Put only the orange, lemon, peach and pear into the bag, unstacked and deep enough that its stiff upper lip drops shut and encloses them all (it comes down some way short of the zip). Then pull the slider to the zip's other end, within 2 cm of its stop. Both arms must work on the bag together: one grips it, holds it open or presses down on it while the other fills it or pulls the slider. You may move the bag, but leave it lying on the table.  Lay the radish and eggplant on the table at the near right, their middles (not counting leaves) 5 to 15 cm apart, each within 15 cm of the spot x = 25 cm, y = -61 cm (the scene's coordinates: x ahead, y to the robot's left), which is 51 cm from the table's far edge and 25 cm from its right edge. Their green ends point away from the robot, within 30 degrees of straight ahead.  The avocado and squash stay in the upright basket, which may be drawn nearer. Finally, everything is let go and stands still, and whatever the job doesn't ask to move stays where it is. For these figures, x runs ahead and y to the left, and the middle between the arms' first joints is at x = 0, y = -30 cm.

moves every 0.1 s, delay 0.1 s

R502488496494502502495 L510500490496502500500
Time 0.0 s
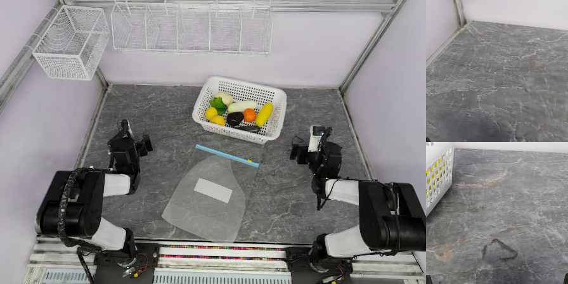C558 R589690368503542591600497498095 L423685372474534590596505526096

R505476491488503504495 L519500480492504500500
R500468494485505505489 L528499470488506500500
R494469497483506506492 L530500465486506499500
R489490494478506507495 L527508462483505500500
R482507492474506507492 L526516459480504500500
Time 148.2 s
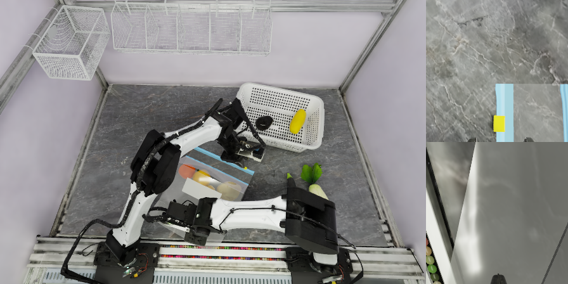C558 R486707290482598505521499598000 L531698349551584481456507411032

R508509498499500496500 L501523500
R508509498499500496500 L500521498
R508509498499500496500 L500519496
R508509498499500496500 L500516496
R508509499499500496500 L500516495
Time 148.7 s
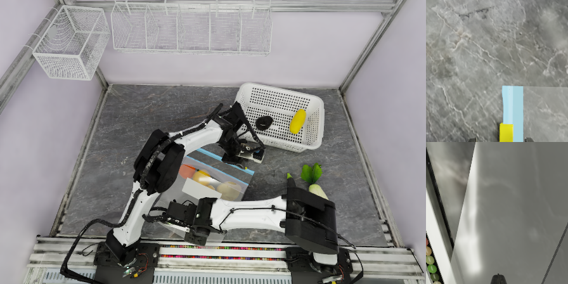C558 R486707290482598505521499598000 L532703350552584482457507410032

R508509499499500496500 L500518495
R508509499499500496500 L500518495
R508509499499500496500 L499516495
R508509499499500496500 L498513496
R508509499499500496500 L497510496
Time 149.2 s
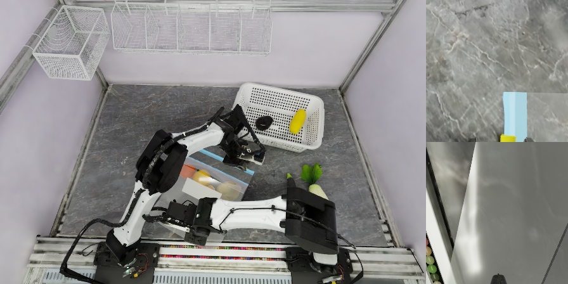C558 R486707290482598505521499598000 L533706350552584482457507410032

R508509499499500496500 L497509496
R508509499500500496500 L497509495
R508509498499500496500 L496509495
R508509498499500496500 L497509496
R508509498499499496500 L498506497
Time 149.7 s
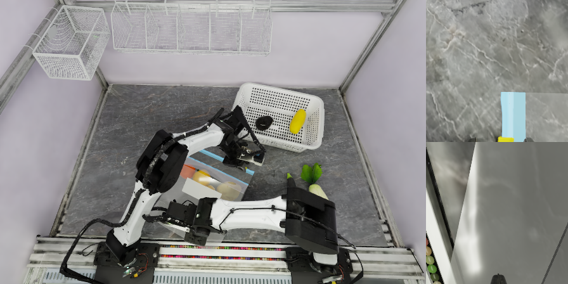C558 R486707290482598505521499598000 L533707350552584482457507410032

R508509499499500496500 L498506497
R508509499499500496500 L498506497
R508509499499500496500 L498505497
R508509499499500496500 L497505498
R508509499500500496500 L497505498
R508508499499500496500 L497505498
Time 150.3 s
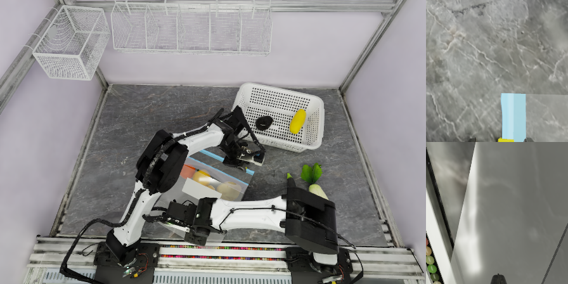C558 R486707290482598505521499598000 L533707350552583482457507410032

R508509499499500496500 L497505498
R508509498499500496500 L497505498
R508508498499500496500 L497505498
R508509499499500496500 L497505498499499502468
R508509498499500496500 L497505498499499502468
R509509499499500496500 L497505499500499503486
R509509499499500496500 L496505499500499503487
R509509499500500496500 L496505499500499503487
R509509499500500496500 L496505499500499503487
R509509499499500496500 L488503502500499503490
R509509499499500496500 L480501505500499503490
R509509499499500496500 L467501511500499503490
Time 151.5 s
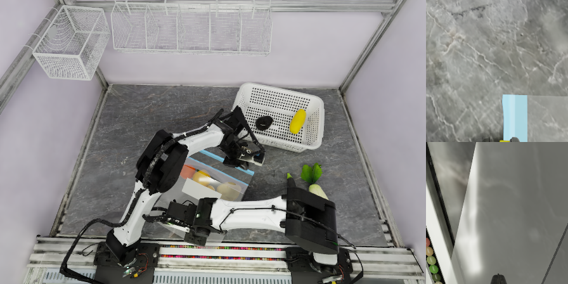C558 R486707289481598504521500598000 L534707349553583481457507410014

R509509499499500496500 L455501514499500504490
R509509499500500496500 L459501512499499505490
R509508499500500496500 L455500514500499505490
R509509499499500496500 L451501515500499506490
R509509499499500496500 L456500512500499506490
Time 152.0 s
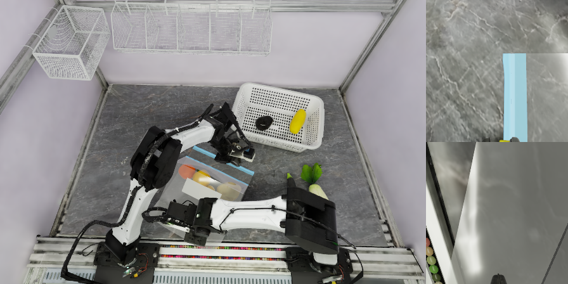C558 R486707289481598504521500598000 L525707354555581480456508410014

R509509499499500496500 L452500514500499506490
R509509499499500496500 L449500515500499506490
R509509499500500496500 L456500512500499506490
R509509499500500496500 L452500513500499507490
R509509499499500496500 L449500514500499507490
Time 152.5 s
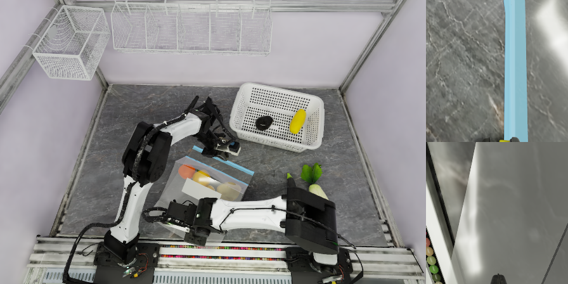C558 R486707289481598504521500598000 L513707360556580480456508410014

R509508499499500496500 L456500512500499507490
R509509499499500495500 L452500513500499507490
R510509499499500495500 L452500514500500507490
R510509499499500495500 L458500512500500506490
R510509499499500495500 L459500511500501506490
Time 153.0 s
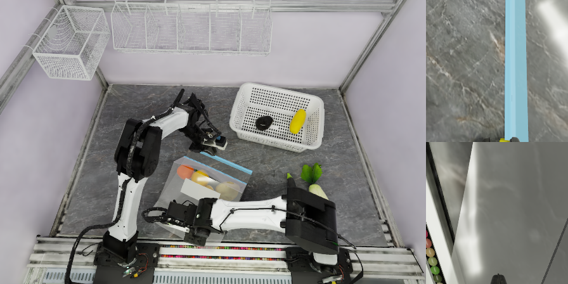C558 R486707289481598504521500598000 L502707365556581481458508410014

R510509499499500495500 L462500510500501506490
R510509499499500495500 L465500510500501505490
R510509499499500495500 L467500509500501505490
R510509499499500495500 L474500506500501505490
R510509499499500495500 L476500505500501505490
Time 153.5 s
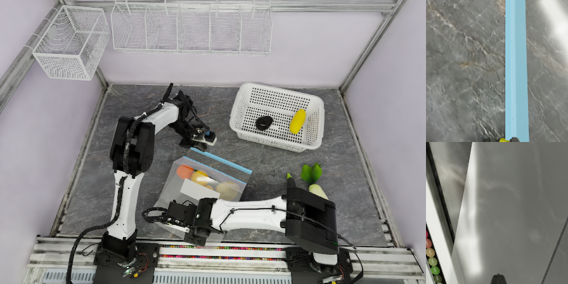C558 R486707289481598504521500598000 L492707369555581481458507409014

R510509499499500495500 L478500504500501505490
R510509499499500495500 L478500504501501505490
R510509499499500495500 L477500505501501505490
R510509499499500495500 L477500505500501505490
R510509499499500495500 L477500505500501505490
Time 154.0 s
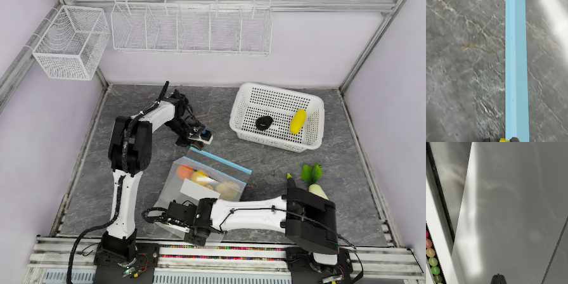C558 R485707289481598504521500598000 L488707371555581481458508409014

R510509499499500495500 L480500504500501505490
R510509499499500495500 L483500503501501505490
R510509500500500495500 L485500502501501505490
R510509499500500495500 L486500502501501505490
R510509499499500495500 L486500502500501505490
R510509499499500495500 L486500502500501505490
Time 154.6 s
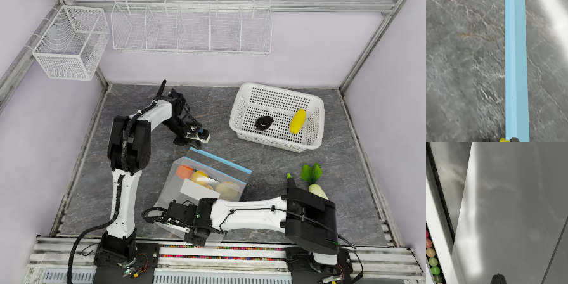C558 R485707289481598504521500598000 L486707372555581481458507409014

R510509499499500495500 L487500501500501505490
R510509499499500495500 L491500500500501504490
R510509499499500495500 L495500498
R510509500499500495500 L498500498
R511509500499500495500 L499500497
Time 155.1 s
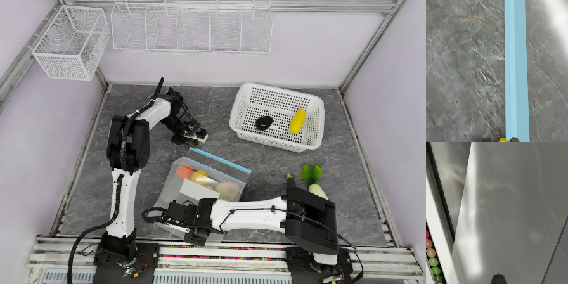C558 R485707289480598504521500598000 L483707373552583482458507410014

R511509500499500495500 L500500497
R511509500499500495500 L500500497
R511509500499500495500 L500500497
R511509500500500495500 L500500497
R511509500500500495500 L501500497
R511509500499500495500 L500500498
R511509500499500495500 L500500498
R511509500499500495500 L501500498
R511509500499500495500 L500500498500500500515
R511509500499500495500 L500500498500500500515
R511509500500500495500 L500500498499500500513
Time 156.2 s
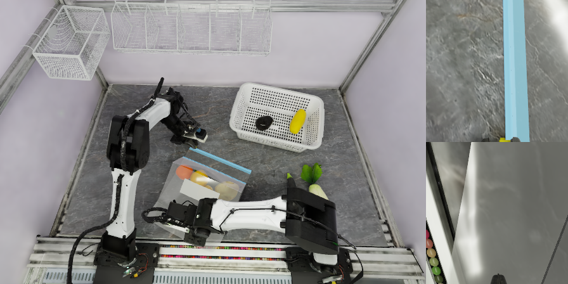C558 R485707289480598504521500598000 L483707373552584482457507410015

R511509500500500495500
R511509500499500495500
R511509500499500495500 L502500501
R511509500499500495500 L503487500
R511509500500500495500 L505474500
R511498500500500495500 L504454497500498499529
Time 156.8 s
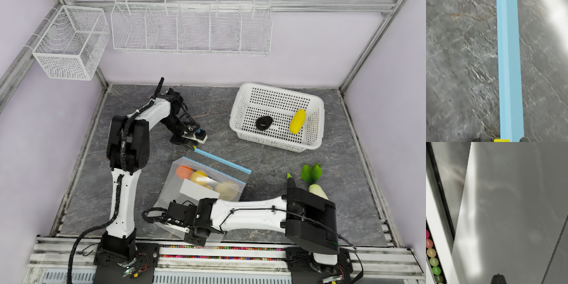C558 R485707289480598504521500598000 L482707372550584480456506411027

R511486500500500495500 L503435495500498498529
R514469502500500495505 L501425490500498496540
R516452503500500495505 L500420493504499495540
R520443505500500499538 L503434499506499494529
R522436508501500504538 L505452503507499494510
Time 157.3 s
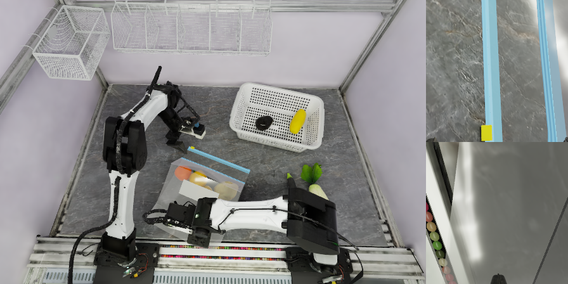C558 R490706287489599502520500598000 L480695369546585476456498410086

R524441508502500505521 L506468506507499494500
R528450509501500504536 L506475508507499494500
R531462508501500502535 L507475510508499493500
R530469507501499501519 L507475511508499493500
R525470506 L507476511508499493500
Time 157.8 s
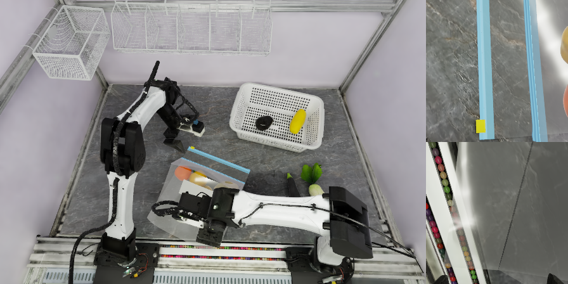C558 R499690288487599502521500598071 L479689367546585475456497410095

R514474505501499504500 L508479510507499493500
R511476505501499504525 L507486506505499495500
R510477505501499504525 L505495504502500497500
R511477505501499504514 L503501503
R510476505501499505500 L502503502
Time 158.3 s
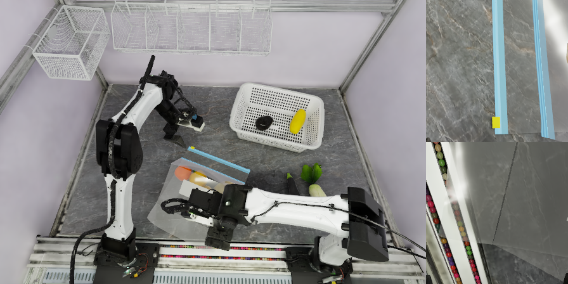C558 R506686289489599502521500598095 L481683369551584481457506410095

R509477505501499505500 L501505500
R508478505501499504500 L500507499
R508478505502499504500 L500507499
R507479504501499504500 L500506499
R505480504501499505500 L500506499
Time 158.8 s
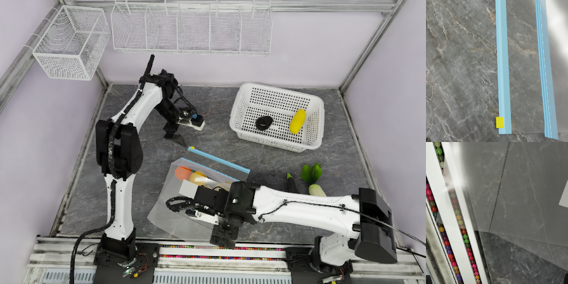C558 R509684289489599502521500598095 L481682370552584482457508410095

R503482504501499505500 L500506499
R502484504501499504500 L500506499
R501484503501499504500 L500505499
R501484504501500505500 L500503499
R500485503501500505500
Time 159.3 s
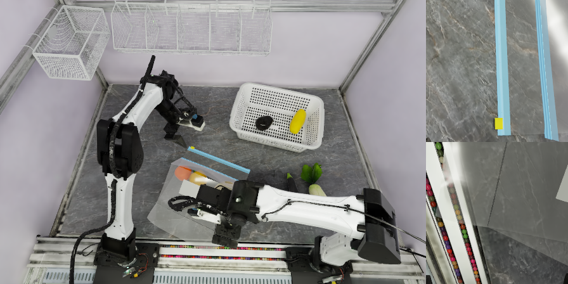C558 R511682290489599503521500598095 L481683370551584481457506410095

R498488502501500504500
R498494500
R497498500
R496498500
R496498500
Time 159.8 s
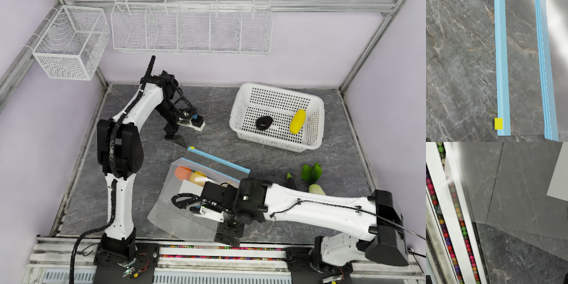C558 R511679290486599504521499598095 L481683370551584481457506410095

R497499500
hold
hold
hold
hold
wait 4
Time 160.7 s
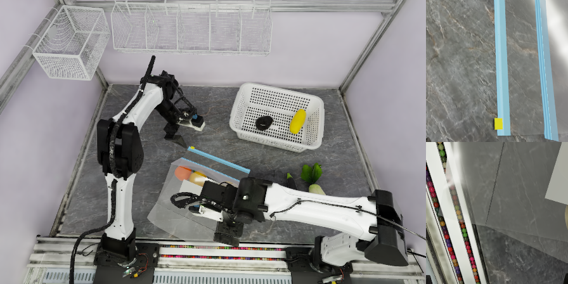C558 R511679290485599504521499598095 L481683370551584481457506410095

hold
hold
hold
hold
hold
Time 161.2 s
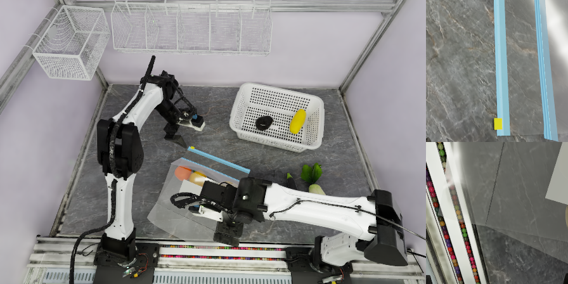C558 R511679290485599504521499598095 L481683370551584481457506410095

hold
hold
hold
hold
hold
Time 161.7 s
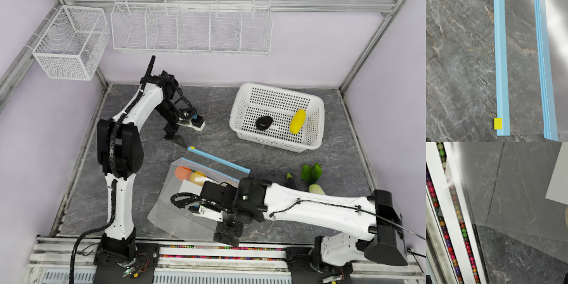C558 R511679290485599504521499598095 L481683370551584481457506410095

hold
hold
hold
hold
hold
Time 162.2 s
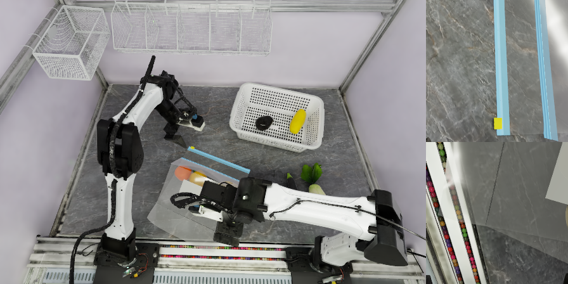C558 R511679290485599504521499598095 L481683370551584481457506410095

done
